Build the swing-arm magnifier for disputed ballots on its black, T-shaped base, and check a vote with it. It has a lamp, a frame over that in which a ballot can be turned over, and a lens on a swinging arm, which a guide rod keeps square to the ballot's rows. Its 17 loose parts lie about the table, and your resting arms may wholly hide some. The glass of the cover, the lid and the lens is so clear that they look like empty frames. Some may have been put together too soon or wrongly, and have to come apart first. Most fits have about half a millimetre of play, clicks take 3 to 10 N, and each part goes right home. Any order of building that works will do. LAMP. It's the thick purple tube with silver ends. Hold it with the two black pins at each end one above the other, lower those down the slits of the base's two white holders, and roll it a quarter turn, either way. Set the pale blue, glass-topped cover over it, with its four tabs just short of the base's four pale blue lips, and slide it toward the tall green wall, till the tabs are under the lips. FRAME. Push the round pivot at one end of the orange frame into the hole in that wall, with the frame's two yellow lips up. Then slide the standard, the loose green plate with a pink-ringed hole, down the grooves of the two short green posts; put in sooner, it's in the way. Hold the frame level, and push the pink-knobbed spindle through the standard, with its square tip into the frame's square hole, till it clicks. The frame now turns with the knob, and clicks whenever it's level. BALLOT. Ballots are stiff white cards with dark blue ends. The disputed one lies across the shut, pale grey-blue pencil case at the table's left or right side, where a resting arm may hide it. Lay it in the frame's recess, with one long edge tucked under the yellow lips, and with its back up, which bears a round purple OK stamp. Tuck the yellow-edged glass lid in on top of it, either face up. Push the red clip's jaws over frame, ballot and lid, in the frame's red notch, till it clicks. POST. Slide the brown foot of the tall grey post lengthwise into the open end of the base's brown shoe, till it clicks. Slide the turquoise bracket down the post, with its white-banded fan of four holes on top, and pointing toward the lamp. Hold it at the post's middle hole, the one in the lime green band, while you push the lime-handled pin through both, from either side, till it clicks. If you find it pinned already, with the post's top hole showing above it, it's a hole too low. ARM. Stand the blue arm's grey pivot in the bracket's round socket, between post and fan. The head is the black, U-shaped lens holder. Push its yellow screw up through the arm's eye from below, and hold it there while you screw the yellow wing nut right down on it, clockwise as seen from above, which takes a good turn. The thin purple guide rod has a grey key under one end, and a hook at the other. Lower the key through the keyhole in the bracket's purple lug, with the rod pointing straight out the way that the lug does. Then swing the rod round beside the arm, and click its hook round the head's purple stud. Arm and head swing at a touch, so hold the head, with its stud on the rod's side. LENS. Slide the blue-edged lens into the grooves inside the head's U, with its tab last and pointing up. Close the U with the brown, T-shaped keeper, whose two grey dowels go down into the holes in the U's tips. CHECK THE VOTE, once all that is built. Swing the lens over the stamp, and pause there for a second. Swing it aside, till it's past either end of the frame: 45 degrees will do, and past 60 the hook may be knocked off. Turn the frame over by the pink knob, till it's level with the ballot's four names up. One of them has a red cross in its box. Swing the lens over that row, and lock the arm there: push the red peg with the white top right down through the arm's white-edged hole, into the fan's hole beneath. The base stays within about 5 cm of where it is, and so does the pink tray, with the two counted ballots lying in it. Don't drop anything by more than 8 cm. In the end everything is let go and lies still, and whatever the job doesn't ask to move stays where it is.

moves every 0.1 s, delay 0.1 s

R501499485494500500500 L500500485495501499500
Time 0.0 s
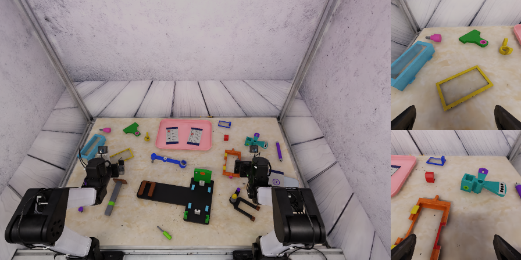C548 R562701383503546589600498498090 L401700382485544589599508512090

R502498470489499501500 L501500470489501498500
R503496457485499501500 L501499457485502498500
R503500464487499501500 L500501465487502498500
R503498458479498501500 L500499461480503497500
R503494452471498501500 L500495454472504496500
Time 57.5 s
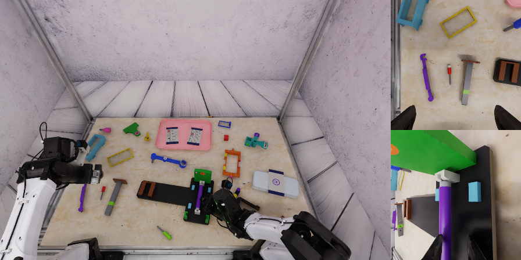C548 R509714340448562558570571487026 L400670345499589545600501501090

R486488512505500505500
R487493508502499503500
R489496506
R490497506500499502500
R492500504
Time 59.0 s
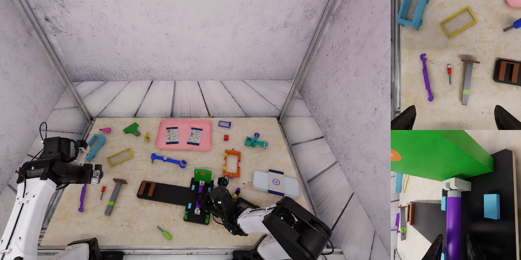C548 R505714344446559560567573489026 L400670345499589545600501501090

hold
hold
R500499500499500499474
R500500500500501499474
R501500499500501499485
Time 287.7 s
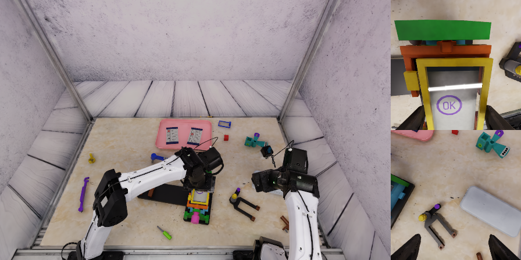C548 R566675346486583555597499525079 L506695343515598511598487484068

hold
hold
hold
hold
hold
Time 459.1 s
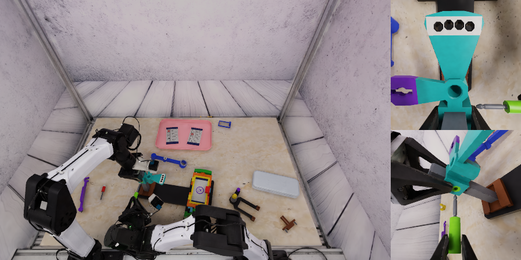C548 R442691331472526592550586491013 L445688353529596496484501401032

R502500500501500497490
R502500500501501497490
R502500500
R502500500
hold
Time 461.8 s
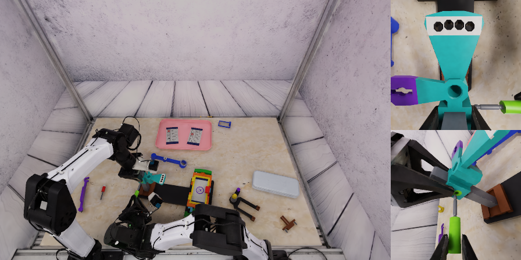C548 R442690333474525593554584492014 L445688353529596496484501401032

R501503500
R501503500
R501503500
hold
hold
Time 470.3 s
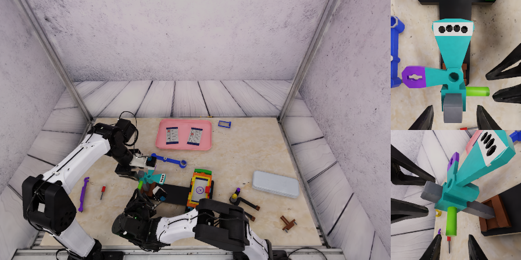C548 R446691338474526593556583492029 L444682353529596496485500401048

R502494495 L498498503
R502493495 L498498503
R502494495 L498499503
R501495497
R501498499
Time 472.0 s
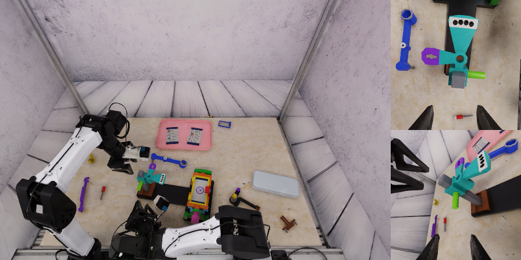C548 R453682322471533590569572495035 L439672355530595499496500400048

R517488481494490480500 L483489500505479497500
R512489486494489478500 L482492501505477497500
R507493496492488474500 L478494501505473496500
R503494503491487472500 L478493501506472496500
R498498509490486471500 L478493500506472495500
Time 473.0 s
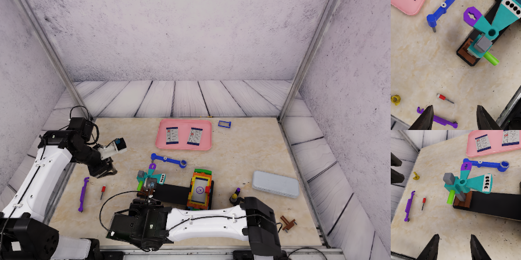C548 R456670323472561574595531510035 L421668352529593524554505416048

R480512531488474475500 L481496501508473493500
R479510533488473478500 L481497502508473493500
R484512522490477483500 L486497503507480495500
R484511523492477486500 L488497503507481495500
R484511526493476488500 L488498503507481495500
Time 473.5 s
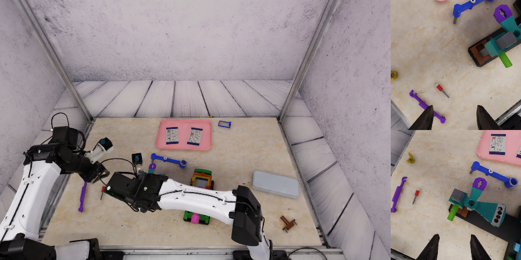C548 R451669338472574561595512529035 L413668349525590536577505436048

R482508528494477491500 L487499502507482495500
R485507536495477493500 L486498501508482495500
R487507538495476493500 L486499501508481495500
R486507532496477495500 L488500501508483495500
R488507534497476496500 L488501501508482495500
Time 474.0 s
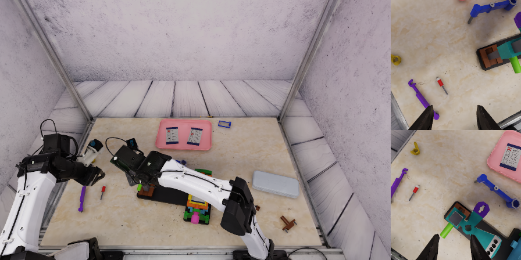C548 R449667351466579551587505549035 L408670347521587544589502454048

R490509535498474496500 L486503501509481495500
R490508531499476497500 L487503502508483495500
R493509535500475498500 L491507503507488497500
R495510535501474498500 L494509505507492499500
R494510530501476499500 L497510505506495499500
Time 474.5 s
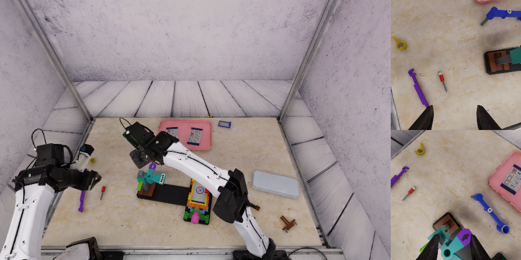C548 R449666366458580543573502568035 L404673345516585550596499471048

R497511533502476500500 L497504506506496500500
R500513534503474501500 L497497508507497501500
R497512528502477501500 L497495508507498501500
R499514532504476502500 L498496506506498501500
R499516533506474504500 L498496506505498500500
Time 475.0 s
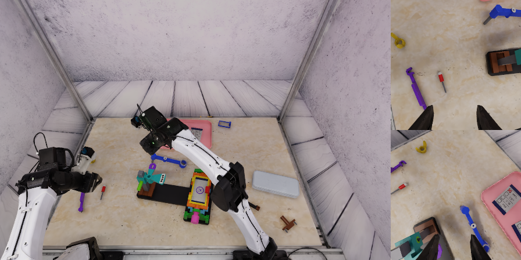C548 R452666380451579537557497582035 L404676344515585551596498473048

R497516525504476504500 L498497505505498500500
R499525525504477504500 L499497505504499500500
R499534522503477503500 L499497503503499500500
R498537518502477503500 L500498502
R499545514500480503500
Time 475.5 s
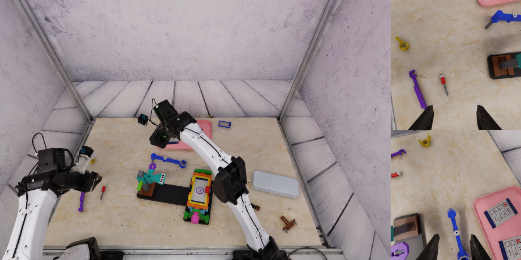C548 R457672389444577529537492593035 L403675346514583555597500475048

R500552509498482502500
R502556505497484502500
R498539505498487504500
R498534504499488505500
R498531503499490505500
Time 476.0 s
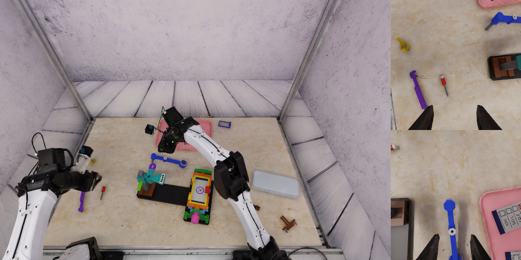C548 R461688391443580518522494597035 L403675346514582555597500475048

R500534500497490504500
R500529500497491504500
R499522502498492505500
R498522502498493505500
R496522500497495504500
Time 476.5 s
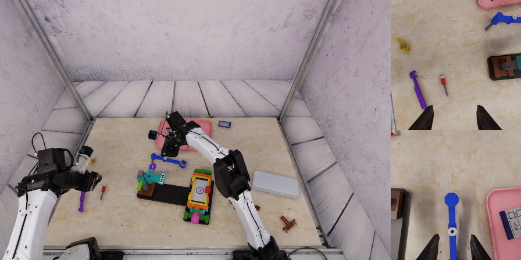C548 R463696390443581513515495599035 L403675346514582555597500475048

R492519500497496504500
R490519500497496504500
R489520498496496503500
R489522497496497503500
R489522497496497503500
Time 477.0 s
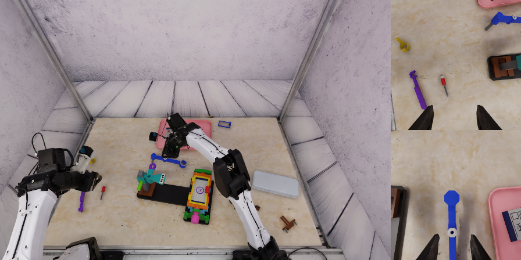C548 R463698390443581512514496599035 L403675346514582555597500475048

R489518497496497503500
R490517497496497503500
R490516497496497503500
R491516498496497503500
R491515498496497503500
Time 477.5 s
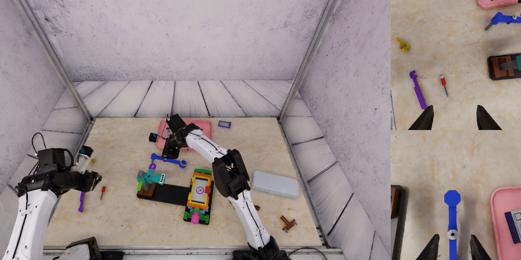C548 R463700390443581512514496599035 L403675346514582555597500475048

R491515498496497503500
R492511498497498503500
R493502499499498503500
R494494501501499503500
R496493501
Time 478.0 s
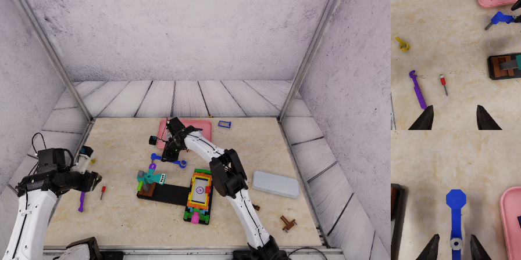C548 R461705389442581507512500599035 L403675346514582555597500475048

R498496501
hold
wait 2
R496504502
R492507504501501501500
R489510505
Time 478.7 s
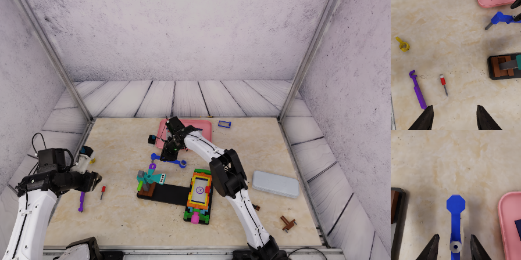C548 R460703390440580508512499599035 L403675346514582555597500475048

R491514504
R493515504
R495514503
R497510503
R498510501
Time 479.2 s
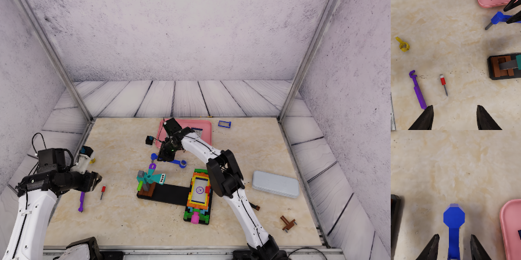C548 R456706390439579508512499599035 L403675346514582555597500475048

R498511500500500498500
R498514499
R499515499499500498500
R501513500
R502511500
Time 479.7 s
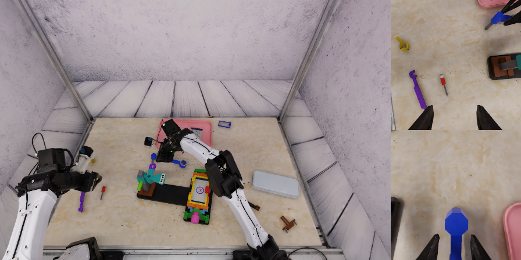C548 R455708390439579508511499599035 L403675346514582555597500475048

R503509501
R503509500
R503510500499501498465
R503510500499501498465
R503509500499501498485
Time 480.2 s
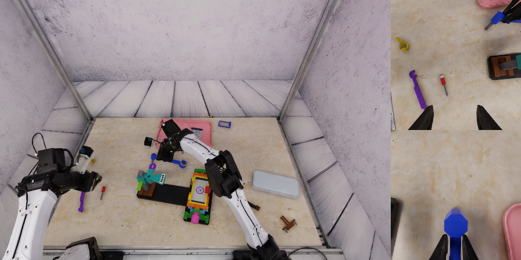C548 R455708390438578508511498599013 L403675346514582555597500475048

R503509500499501498489
R503509500499501498489
R503509500499500498489
R503509499
R503508500
R503508499
R503508499
R503508499
R503508499
R503508499
R503508499
R505502497498500498490
R506496495497500497490
R507493495496501496490
R509490495496501496490
R508473497498501498490
R507456497500501500490
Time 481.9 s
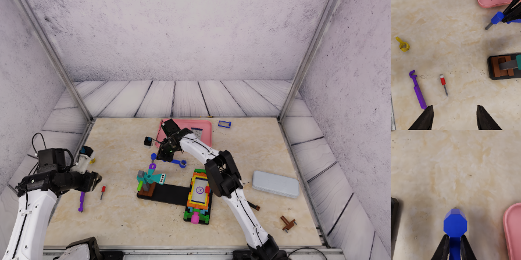C548 R455708390439579507511499599012 L403675346514582555597500475048

R501435503506500506490
R495415510512500513490
R495422509512500513490
R495427507511500513490
R496409508514500516490
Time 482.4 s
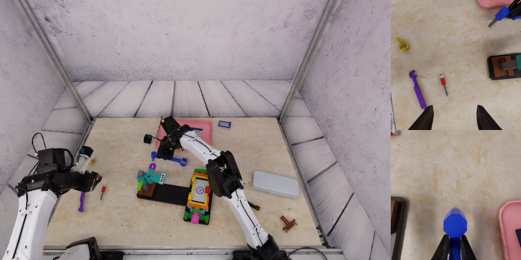C548 R455702390440580508512499599012 L403675346514582555597500475048

R497417506513500515490
R498426504511499513490
R499414504513499516490
R499424504511499514490
R497408497512501515490
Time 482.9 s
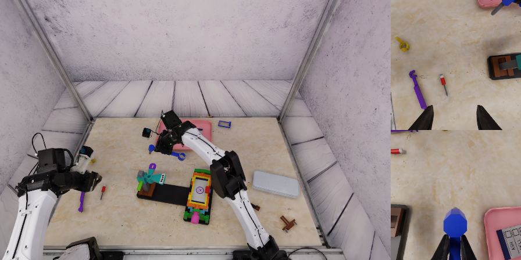C548 R454691392435575514513492599012 L403675346514582555597500475048

R498415496511501514490
R498423496510501513490
R497414492511502513490
R497427491509502511490
R498420479504509509490
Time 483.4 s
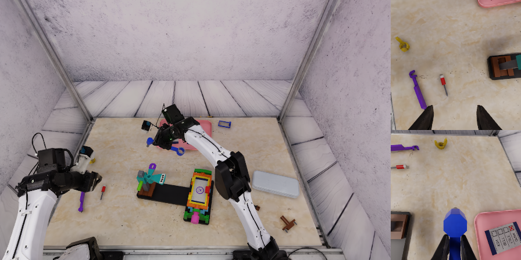C548 R454679392431569520516488598012 L403675346514582555597500475048

R498426480504507508490
R500420470500513507490
R502430476501510507490
R504435471497515505490
R504436466495518504490
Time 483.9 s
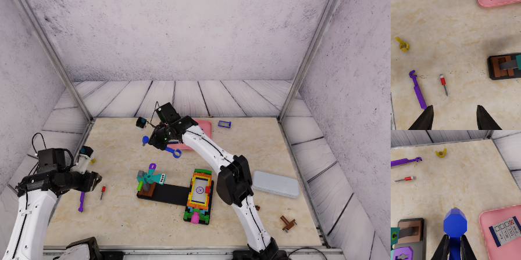C548 R452670385433570524527492596012 L403675346514582555597500475048

R505440460493522502490
R506441456492523502490
R510445457493524501490
R515449460493526500490
R520452462494527500490
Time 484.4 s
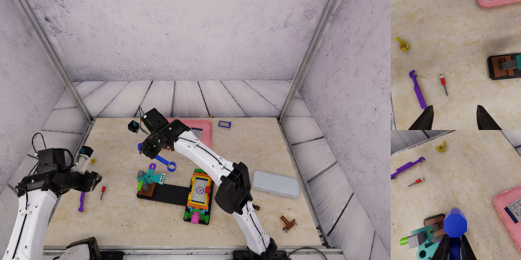C548 R450666371445579528548502588012 L403675346514582555597500475048

R522454461495528499490
R526455460496528499490
R527454460498529499490
R530461461500528499490
R531466463501527498490
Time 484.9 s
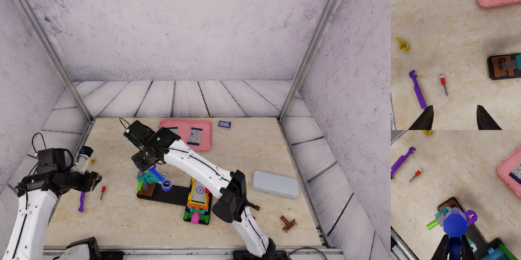C548 R453665355464587533571503570012 L403675346514582555597500475048

R528467475502521500490
R522478487501513499490
R517485495499508498490
R511489498499504498490
R507493499498502498490
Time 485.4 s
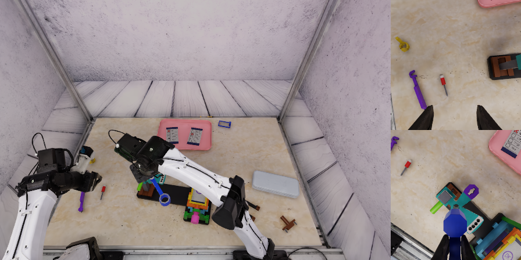C548 R457665347477591535582499557012 L403675346514582555597500475048

R506497498498501497490
R507493498
R505488499
R503484499501501502490
R501486500
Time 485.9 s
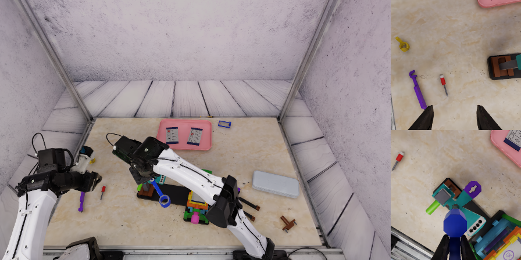C548 R457670347482593532582496557012 L403675346514582555597500475048

R500488501
R501490501500501501490
R502489500
R502486499
R503483498501500503490
